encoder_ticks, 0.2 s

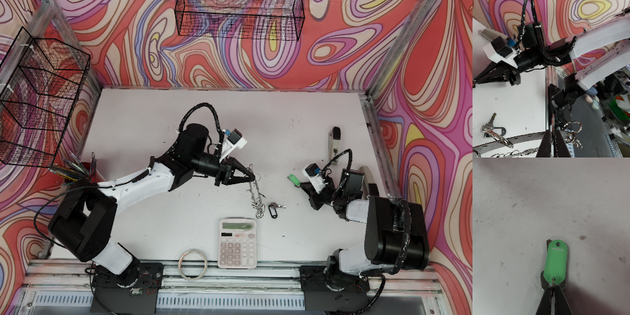R joints -9 87 19 16 -41 -39, 293 -243 23, 57 57 -60, 70 -72 -1, 2. L joints -35 91 54 12 64 -19, 227 -46 218, -21 -96 -18, -74 4 67, 2. Camera -123 -5 932, 50 0 -87, 1 -100 1
1942,3036,2270,2234,1584,1600,2,1645,3088,2660,2187,2781,1836,2

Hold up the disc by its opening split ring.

1943,3007,2280,2198,1586,1610,0,1644,3080,2647,2202,2771,1813,0
